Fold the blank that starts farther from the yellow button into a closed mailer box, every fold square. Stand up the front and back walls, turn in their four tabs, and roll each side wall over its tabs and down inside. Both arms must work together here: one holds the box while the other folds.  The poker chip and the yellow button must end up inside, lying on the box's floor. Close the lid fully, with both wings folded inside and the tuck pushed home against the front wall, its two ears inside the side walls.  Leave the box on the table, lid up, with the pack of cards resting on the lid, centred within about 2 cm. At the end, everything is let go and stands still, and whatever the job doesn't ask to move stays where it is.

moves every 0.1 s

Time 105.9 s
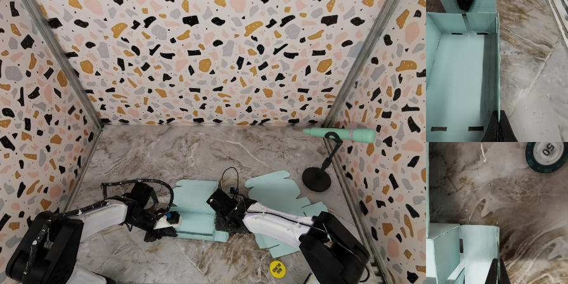C549 R515714332492595529599512489001 L469711322572568487490492401001

R499488500512501503499 L500509501512500501499
R498481498512501504499 L499509497507500502499
R492477497509500505499 L499506498504500502499
R487477497506500506499 L499504500503500502499
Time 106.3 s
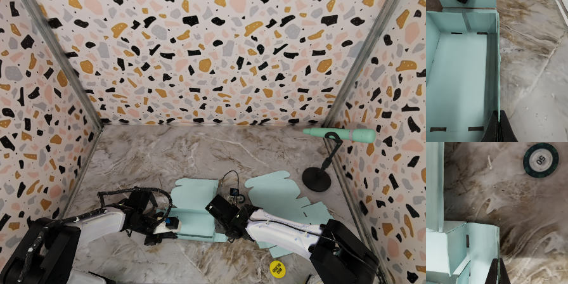C549 R515710331492592537599513491001 L469712321573568492490499401001

R488483498503500505499 L499504500
R483483500502500506499 L499504500
R479483501502500508499 L499504501
R477484502502500509499 L499504501
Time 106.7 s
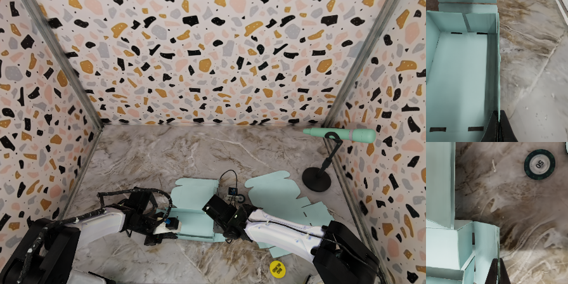C549 R514707331493592539599512490001 L469712321573568492490499401001

R476487502502500509499 L499504501
R476489502502500510499 L499504501
R478491503502500509499 L499504500
R478494503501500508499 L499504500
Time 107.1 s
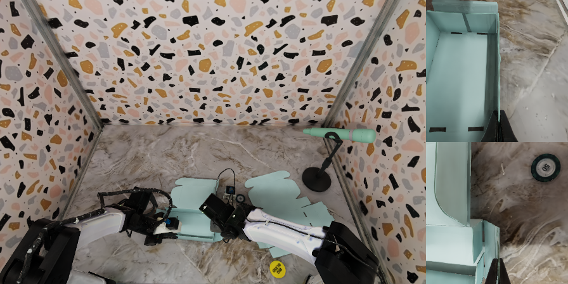C549 R511704331491591540599514491001 L469712321573568492490499401001

R478495503501499508499 L499504501
R478495503501499508499 L499504500
R483497502501499507499 L499504500
R487498502501499505499 L499504500
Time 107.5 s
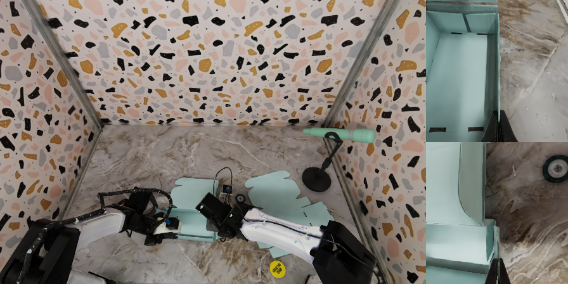C549 R507703332487591540598518491001 L469712321573568492490499400001

R490499502501499504499 L499503500
R492499502500499504499 L499503501
R492499502500499504499 L499503500
R492499501500499504499 L499503500
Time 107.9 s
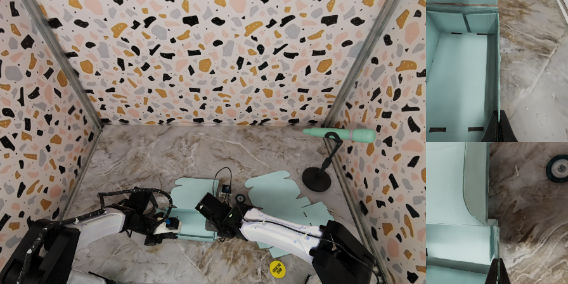C549 R506703332486590540598519492001 L469712321573568493490499400001

R494500501500500503499 L499503500
R496500501 L499504500
R498499501 L499503500
R499499500 L499503500
